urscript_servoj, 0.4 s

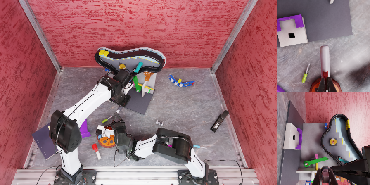R joints 73 123 58 63 58 -89, 280 114 150, 97 25 0, 0 1 100, 9. L joints -33 106 98 -66 -1 -3, 346 81 176, 24 -15 -96, -50 -86 1, 5. Camera -132 21 962, 57 -3 -82, -1 -100 3
servoj([1.2742, 2.1448, 1.0102, 1.1048, 1.0200, -1.5492]) # right
rq_move(229) # right
servoj([-0.5767, 1.8469, 1.7158, -1.1509, -0.0181, -0.0532]) # left
rq_move(241) # left

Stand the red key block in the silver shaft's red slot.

servoj([1.2742, 2.1448, 1.0102, 1.1009, 1.0199, -1.5492]) # right
rq_move(255) # right
servoj([-0.5697, 1.8395, 1.6974, -1.1330, -0.0131, -0.0491]) # left
rq_move(255) # left
